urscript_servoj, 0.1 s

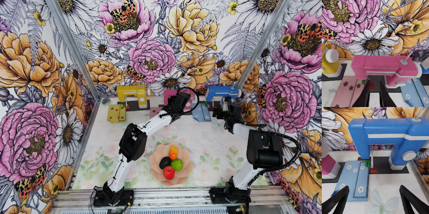R joints -9 100 53 19 -5 -2, 490 -355 141, 89 -3 -46, -4 -100 -1, 94. L joints -43 128 111 -9 -38 -20, 524 -41 233, 94 -2 -35, 0 -100 6, 18. Camera -136 68 912, 64 -2 -76, -2 -100 0
servoj([-0.1516, 1.7465, 0.9263, 0.3305, -0.0864, -0.0390]) # right
rq_move(1) # right
servoj([-0.7471, 2.2303, 1.9383, -0.1514, -0.6710, -0.3497]) # left
rq_move(206) # left

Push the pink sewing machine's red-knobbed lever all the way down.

servoj([-0.7081, 2.3231, 1.9411, -0.0964, -0.6449, -0.3073]) # left
rq_move(232) # left
